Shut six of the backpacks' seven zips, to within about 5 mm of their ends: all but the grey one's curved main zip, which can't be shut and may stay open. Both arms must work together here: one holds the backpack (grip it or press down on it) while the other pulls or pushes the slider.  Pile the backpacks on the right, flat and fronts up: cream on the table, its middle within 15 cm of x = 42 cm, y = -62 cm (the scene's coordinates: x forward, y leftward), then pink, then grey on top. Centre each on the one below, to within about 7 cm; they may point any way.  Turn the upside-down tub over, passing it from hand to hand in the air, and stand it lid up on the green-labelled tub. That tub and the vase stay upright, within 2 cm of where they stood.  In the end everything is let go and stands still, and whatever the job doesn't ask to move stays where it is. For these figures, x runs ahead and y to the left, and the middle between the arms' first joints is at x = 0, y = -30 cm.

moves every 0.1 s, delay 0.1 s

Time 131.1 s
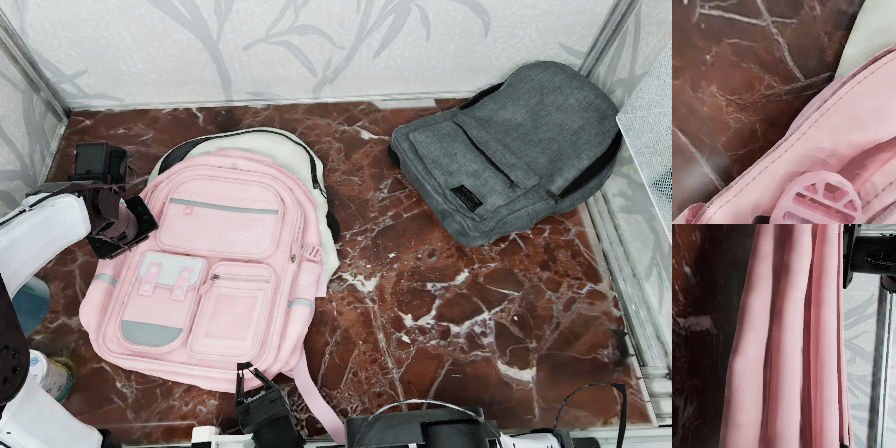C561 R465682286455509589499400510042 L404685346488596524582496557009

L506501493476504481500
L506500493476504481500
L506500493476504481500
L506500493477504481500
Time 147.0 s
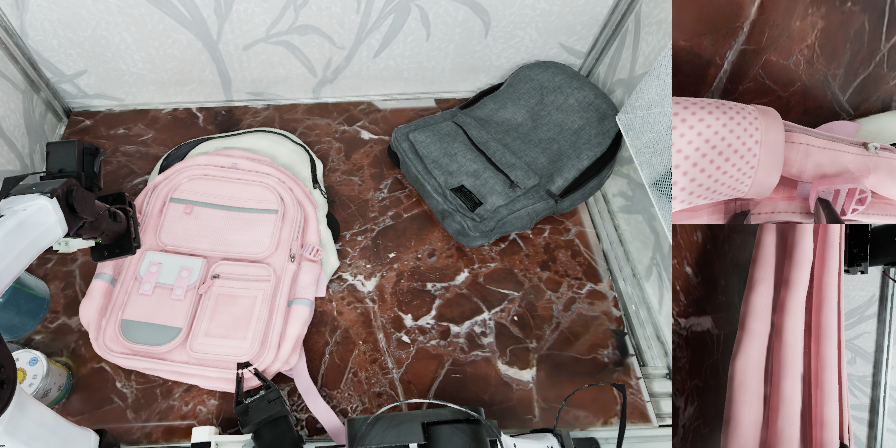C561 R465682286455510589498400510042 L407681342501592538479463590031

L499484515518501502500
L499485513513501501500
L499486510509501501500
L500489506507501501500
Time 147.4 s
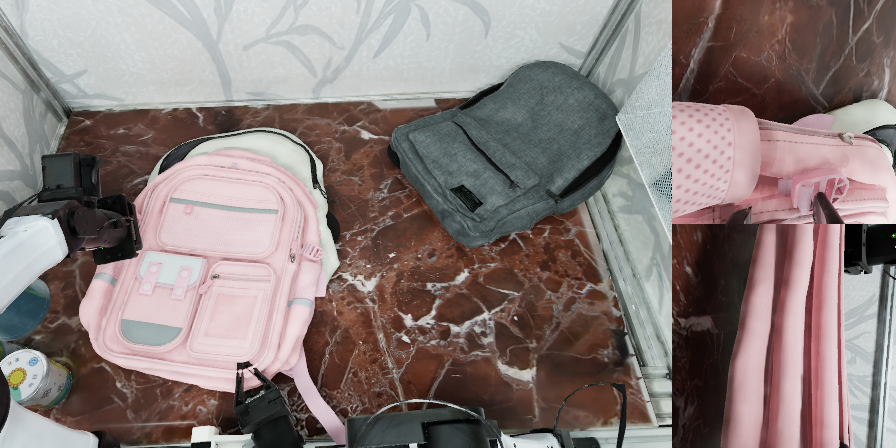C561 R465682286455510589498400510042 L407680345501588548480453586031

L500490504506501501500
L500491503505500501500
L499492502504500501500
L500495501
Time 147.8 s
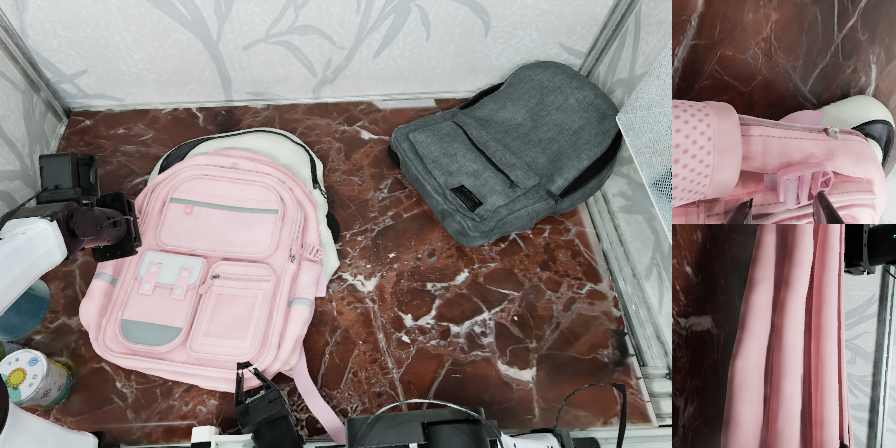C561 R465682286455510589498400510042 L407678346500586551481450584031

hold
hold
hold
hold
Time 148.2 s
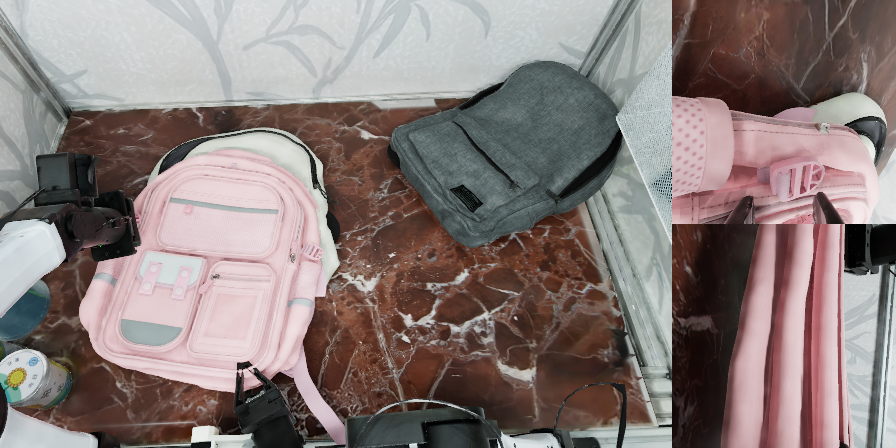C561 R465682286455510589498400510042 L407678346500585552481449584031

hold
L499493500500501501500
L499486500500502503500
L499487501501507508500
L498489503501511514500
L498493505501515518500
L498496506501516520500
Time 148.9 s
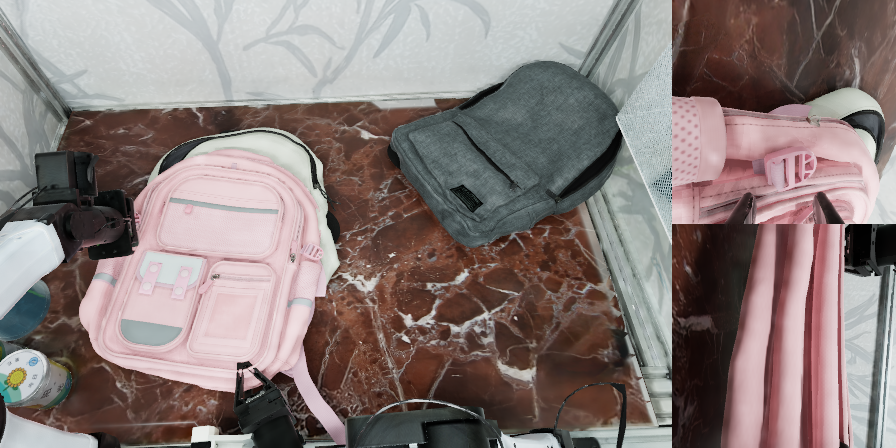C561 R465682286455510589498400510042 L407676346497585553493447585031

L497497507502517521500
L496498507503517522500
L496500506502518522500
L496501505502518522500
